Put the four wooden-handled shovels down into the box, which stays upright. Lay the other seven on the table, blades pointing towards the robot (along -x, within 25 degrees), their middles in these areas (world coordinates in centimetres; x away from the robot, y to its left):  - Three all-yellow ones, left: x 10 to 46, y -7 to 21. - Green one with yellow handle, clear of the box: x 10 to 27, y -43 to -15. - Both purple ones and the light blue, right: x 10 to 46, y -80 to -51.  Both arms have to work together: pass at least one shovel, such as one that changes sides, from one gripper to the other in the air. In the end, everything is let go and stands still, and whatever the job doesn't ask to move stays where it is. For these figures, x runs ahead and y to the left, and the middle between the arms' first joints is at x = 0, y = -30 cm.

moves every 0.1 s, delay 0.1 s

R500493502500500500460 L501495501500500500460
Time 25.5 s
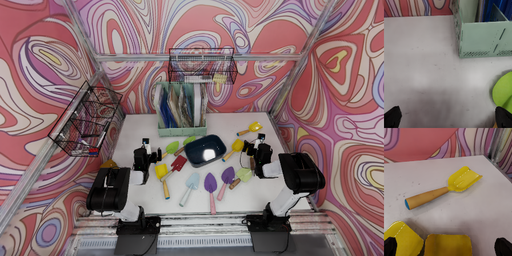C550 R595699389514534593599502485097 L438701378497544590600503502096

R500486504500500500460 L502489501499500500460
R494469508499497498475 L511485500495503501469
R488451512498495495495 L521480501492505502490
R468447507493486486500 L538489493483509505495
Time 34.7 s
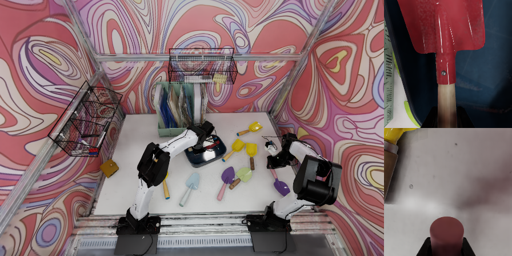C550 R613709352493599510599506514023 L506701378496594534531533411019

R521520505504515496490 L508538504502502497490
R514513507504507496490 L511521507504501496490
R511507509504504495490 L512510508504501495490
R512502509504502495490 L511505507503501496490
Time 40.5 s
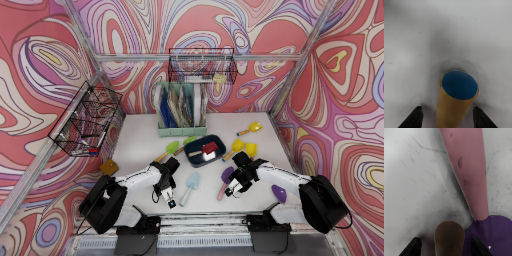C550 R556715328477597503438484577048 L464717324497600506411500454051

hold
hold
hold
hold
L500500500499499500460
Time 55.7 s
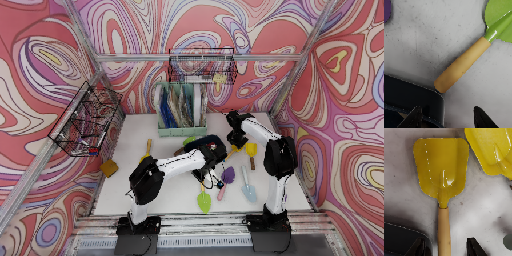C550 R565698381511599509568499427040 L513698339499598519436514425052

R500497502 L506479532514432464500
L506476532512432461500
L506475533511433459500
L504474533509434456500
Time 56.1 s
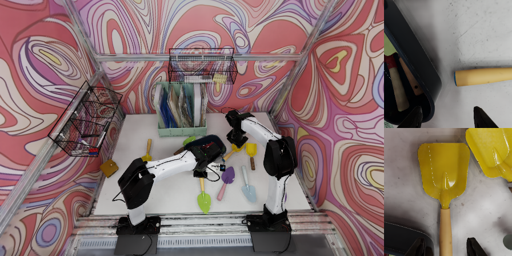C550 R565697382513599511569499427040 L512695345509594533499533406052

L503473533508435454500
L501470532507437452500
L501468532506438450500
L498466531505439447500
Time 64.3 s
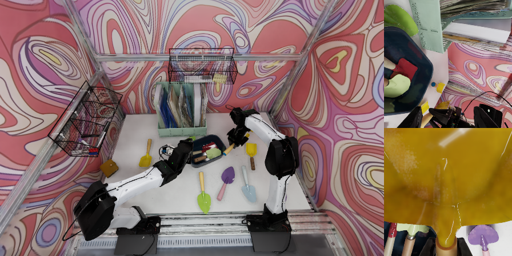C550 R556692376491600502570508429019 L499668366530540587501409541052

R448474549555527509490
R449464552557530517490
R450449544558531527490
R449435537558530534490
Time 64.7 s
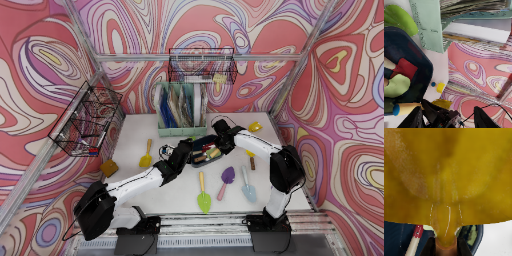C550 R540696376495592539561534428019 L499668366530540587501409541052

R455429525553527540490
R462425519548526543490
R473427517541523541490
R480430515534520538490
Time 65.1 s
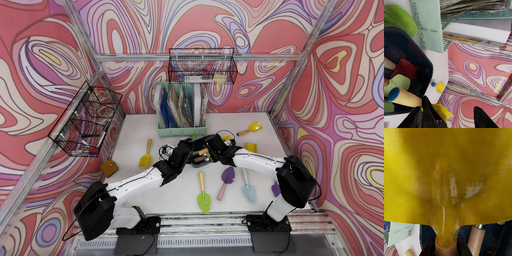C550 R527690373485569571536571439019 L499668366530540587501409541052

R487437517527516531490
R492444516522513526490
R496451517518510520490
R498457515515508516490
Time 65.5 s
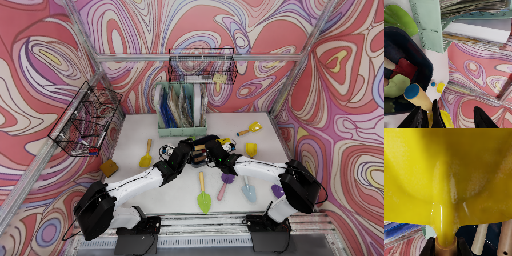C550 R523684373481553583514585449019 L499668366530540587501409541052

R498460515513506513490
R498462514512505512490
R498463513512505511490
R498463513511505511490
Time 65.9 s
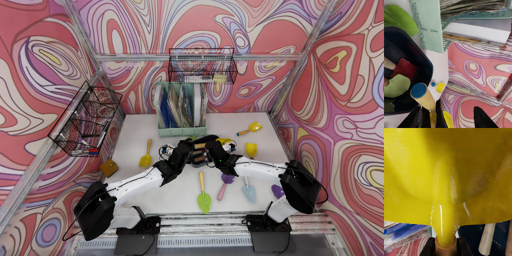C550 R523682374481550585510587451019 L499668366530540587501409541052

R498467512510504510490
R497474510508503508490
R496480507506501506490
R496486505504500504490
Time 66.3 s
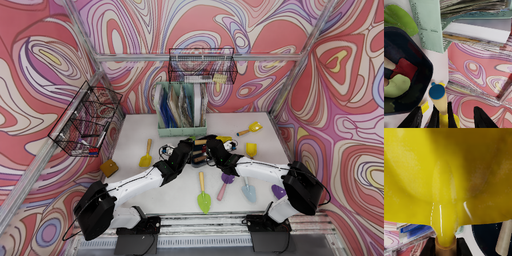C550 R523676375481543588503590457019 L499668366530540587501409541052

R497491503502500502490
R498496501
hold
R500502500
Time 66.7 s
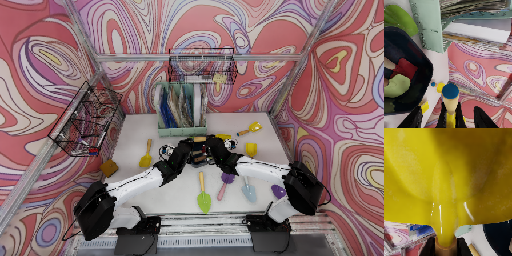C550 R522673377480539590500592460019 L499668366530540587501409541052

R500503499
R500503499
R500503499
R500503500
R500503500
R500503499
R500502499
R500503499
R500502500 L505501504
L510501507
L517504515
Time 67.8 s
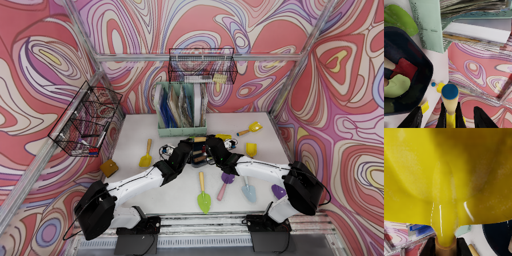C550 R522673377480539590500592460019 L500669366530540587502409542052

L522505520
L520505522
L516504521
L509501515
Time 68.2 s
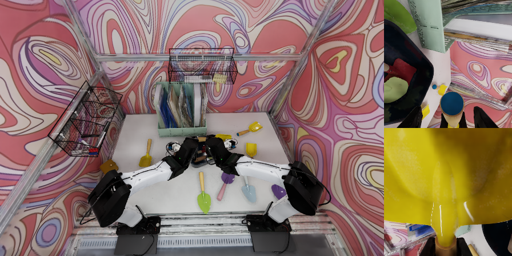C550 R522673376480540590501592460019 L506672372529542586503410543052

L506498511
L504497505
L503497502
L502498501502500500460
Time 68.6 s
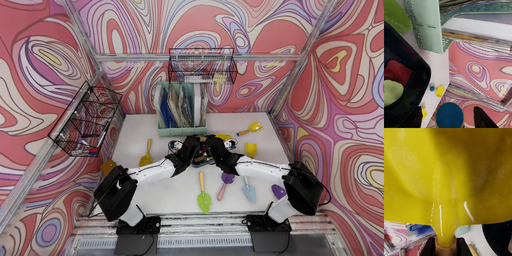C550 R522673377480540590501592460019 L507673375529541587502409542052

L501499501501500500460
L501499501501500500467
L501500500501501501477
L501500500501501501477
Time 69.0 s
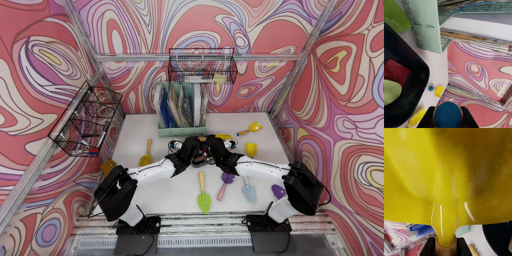C550 R522673377480540590500592460019 L507672376529540587501409542024

L501500500501500501477
hold
hold
hold
hold
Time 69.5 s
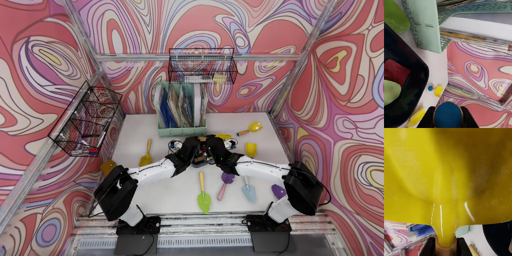C550 R522673377481539590500592460019 L507672376529540587501409541024

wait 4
R500502499
R500502499
R500502499
R500502499
R500502499
R500502499500499500524
R500502499500499500524
R501502499500500500519
R502502500 L501500499499500497490
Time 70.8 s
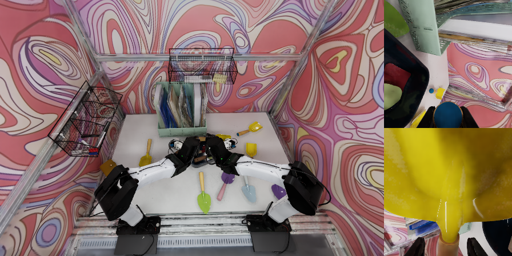C550 R521673377479539590502592460041 L507672376528539588504408540024

R504499494 L501499499498501497490
R507495487 L502499499498501497490
R517488474 L502499498499501497490
R527477462 L503498499499501496490
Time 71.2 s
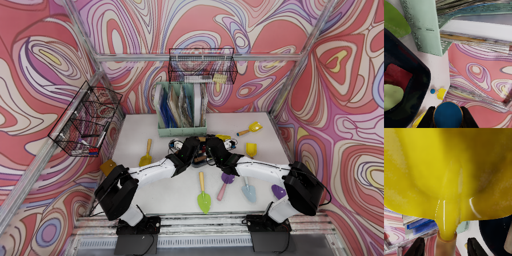C550 R522674375479540589503591459042 L507673376528540587504409541024

R549473461501503501500 L495498503500501497490
R567478465500504499500 L486499506
R578503481493501481507 L478481511
R580526496487496463507 L474462513
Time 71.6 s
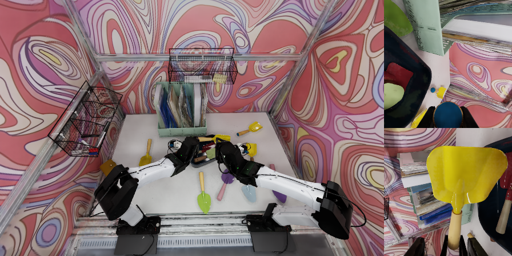C550 R535664363478537590501593462043 L505674377529542586503410543024

R568547506479487449500 L470457510497506515490
R557559506472479442500 L466460507493511531490
R549556504467471445500 L454489497485520547490
R547551504464466449500 L442522485476526559490
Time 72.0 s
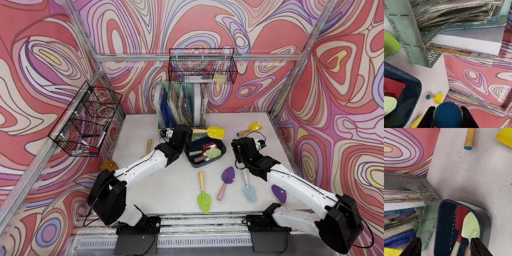C550 R560676367496560580542573447048 L496660383526546585514411544024

R549547498461462457500 L432547468466534562490
R550547492459459463500 L429553456460540561490
R547542484459458474500 L431549441454548553490
R543537478460458482500 L432544429449553545490
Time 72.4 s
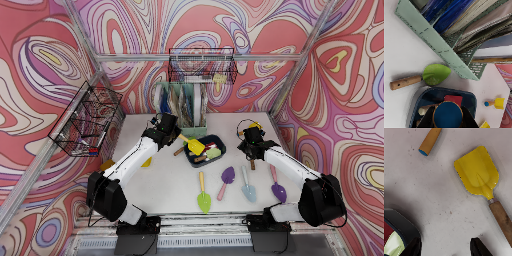C550 R577691370508586551581524447048 L475666379511576564566447552024

R533527477466463491500 L438535415445558532490
R524520477472468496500 L443529405441560520490
R512511480480476500500 L460545418444550509490
R506506484487483501500 L476562434449539502490
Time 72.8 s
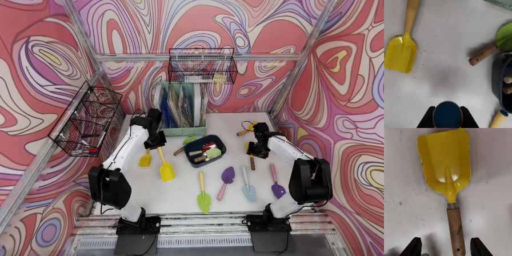C550 R590700367506597523596500471048 L455675362502598518596493527024

R501501489492490502500 L491576452459526500490
R500499492495495501500 L497581464468516499490
R500498495496499501500 L497568472478509500490
R501498496 L498555480485505500490
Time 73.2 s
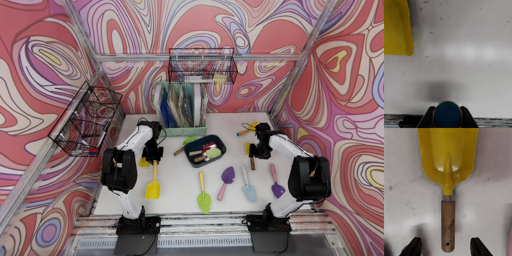C550 R591701364504599516599499483048 L450698350499597477600502504024

R501498497 L498539484489503500490
R501499497 L497530485491502500490
R501499497 L497519485492502500490
R501500497 L497513483492502500490
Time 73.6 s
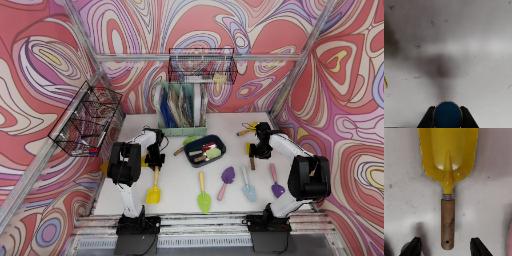C550 R591701364504599515599499483048 L450711348498596471600502502024

L497507484492502500490
L497504483491501500490
L497503482491501500518
L497502482491501500518
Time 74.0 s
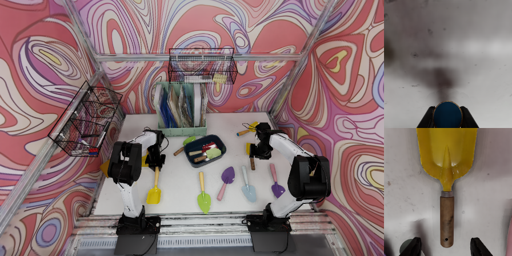C550 R591701363503599513599499483048 L450713348498596472600502501025

L497495482491501500515
L497489483491501500500
L497473484491501500500
L497458487493501500500
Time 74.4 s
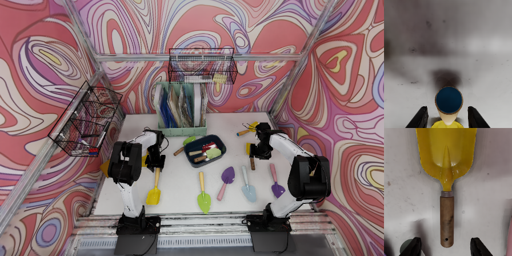C550 R591701363503599513598499483048 L450712347498595469600502501040

L498448495497501500500
L499442498500501499500
L499448499502500499500
L499456499502500499500
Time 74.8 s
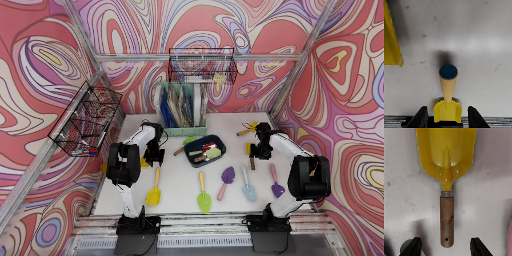C550 R591701363503599513598499482048 L451700351499596472600501501040

L498470492
L498479489497501500500
L497485487496501500500
L497487488497501500500
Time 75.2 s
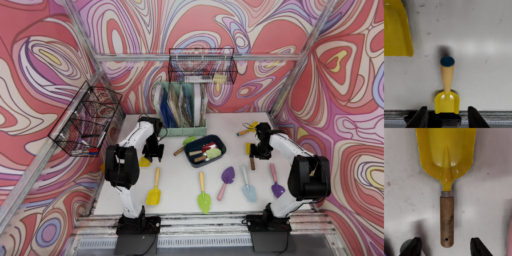C550 R591701363503599513598499482048 L451693352499597475600501501040

L498488490
L498489492
L498489492
L498489492
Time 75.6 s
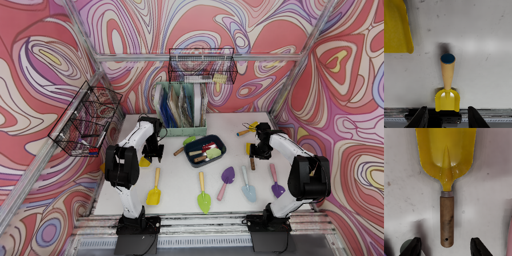C550 R591701363503599513598499482048 L451692351499596474600501500040

L498490493
L499494495
L499498497
hold
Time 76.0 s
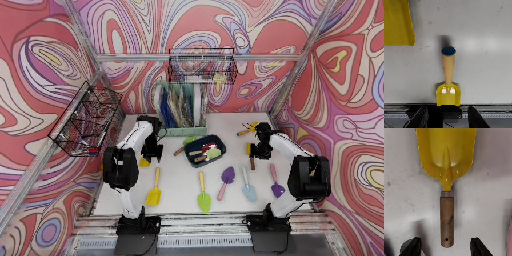C550 R591701363503599513598499482048 L451689350499596473600501500040

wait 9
R500508502499499500500
R501516503498499500500
R502530503497498501500
R502541501496498501500
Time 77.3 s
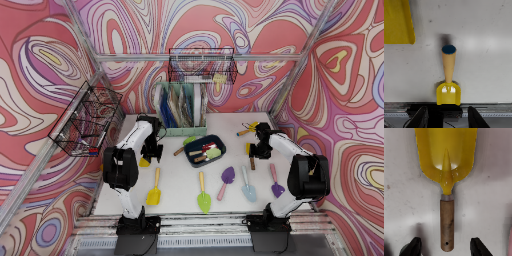C550 R591702365503599513598499482048 L450689349499596473600501500040

R501542498497498501500
R499537499
R498524501
R499516502
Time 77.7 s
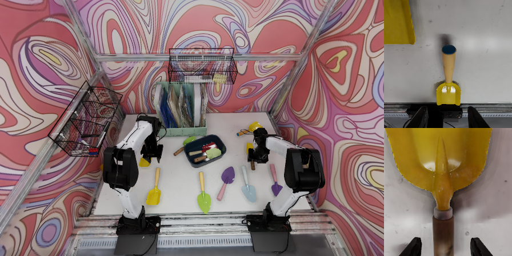C550 R592714364503599510598499482048 L450689349499596473600501500040

R499510501
R499508498
R499507496
R499507494498498500500
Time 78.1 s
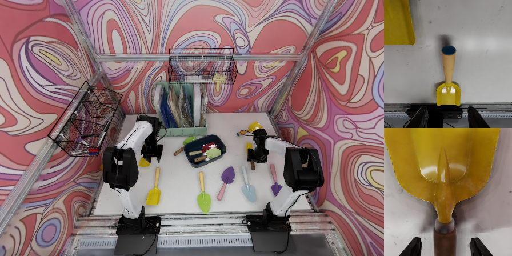C550 R592715366503599513598500482048 L451689350499596473600501500040

R499507493497498500500
R499507493497498500500
R499506494497498500500
R499504496
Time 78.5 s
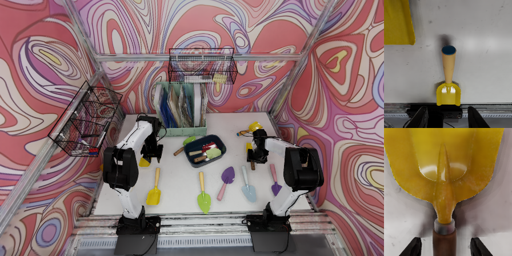C550 R592716365503599512599499483048 L450689350499596473600501500040

R499502497
R499501498
hold
hold
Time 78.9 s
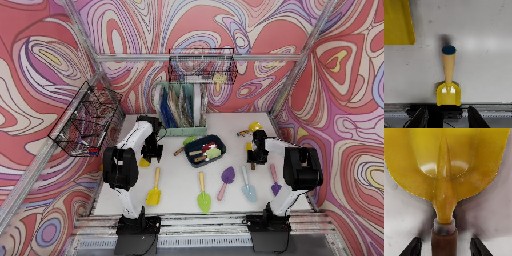C550 R592717364503599511599499484048 L450689350499596473600501500040

hold
R499499500500500500460
R499499500500500500460
R500499500500500500472
R500499500500500500480
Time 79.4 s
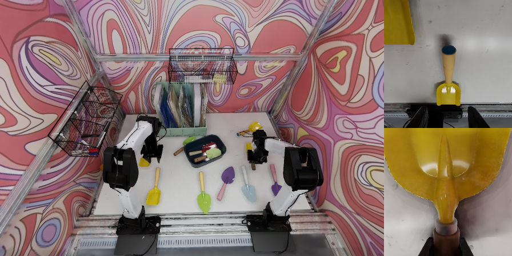C550 R592717364502599511599499484021 L450689350499596473600501500040

R500500500500500500480
R500499500500500500480
R500492501
R500485501
R496466507501502500490
R491449513502505500490
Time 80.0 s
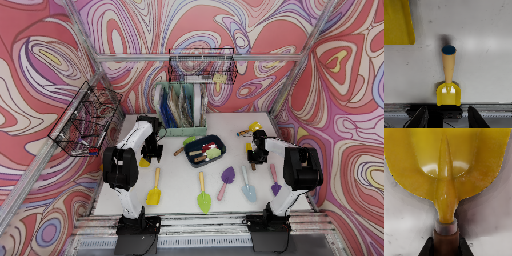C550 R592717363502600508599499484021 L450689350499596473600501500040

R475437525505513501490
R458434529505520502490
R441444526504528503490
R434458522502534503490
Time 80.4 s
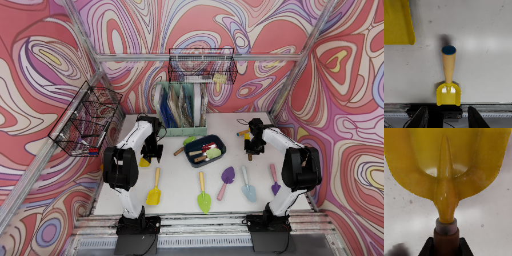C550 R582699373501599514597503476021 L450690350499596473600501500040

R430477514499539504490
R430485511499541504490
R429488506501542504490
R427487504503542504490
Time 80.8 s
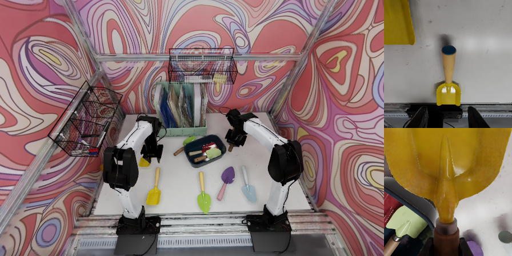C550 R555691379499599514586508450021 L450690350499596473600501500040

R428491497503542503490
R429496493502541503490
R439505488501538501490
R449512485500535499490
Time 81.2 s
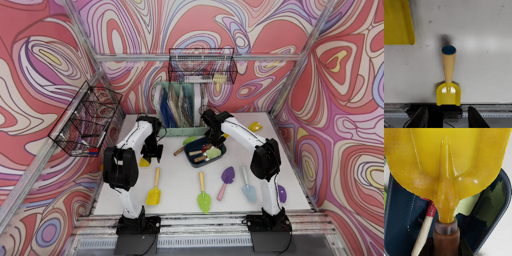C550 R527689377498599516566514426021 L450690350499596473600501500040

R469518488499529496490
R484521492498523495490
R498516498499516494490
R506510503500511494490
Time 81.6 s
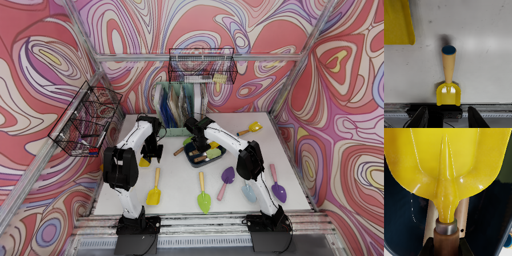C550 R512697371502599512548509413021 L450690350499596473600501500040

R506509504500507494490
R505512504499504493490
R505523503497503491490
R506533501495502490490
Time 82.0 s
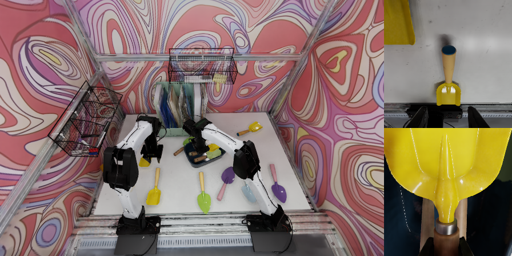C550 R512701371506599508544505410021 L450690350499596473600501500040

R507533500497502491490
R506528500499502493490
R505516502501502495490
R504511504502502496490
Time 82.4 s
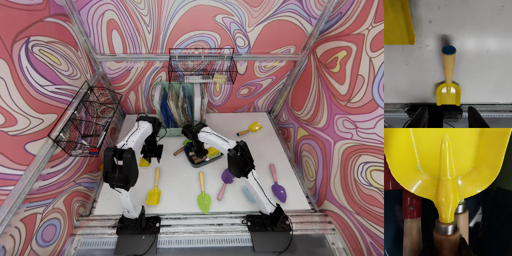C550 R513711370511599502543497410021 L450690350499596473600501500040

R504509504502502496490
R505508503502502496490
R505508503502502496520
R506508503502502496520
